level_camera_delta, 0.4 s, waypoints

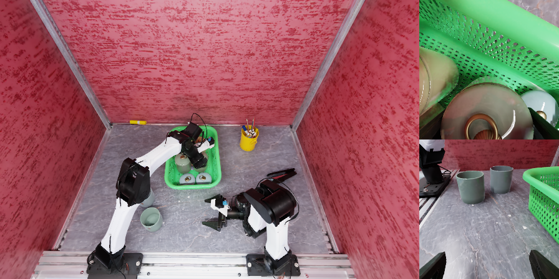R -4 863 285, -97 22 9, 10 1 100, 88. L -41 845 547, 35 92 19, 50 -1 -86, 82. Camera 923, 1 78 62, 100 -1 0

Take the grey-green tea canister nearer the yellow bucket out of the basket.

R500500500500500500501 L513388481506504492459
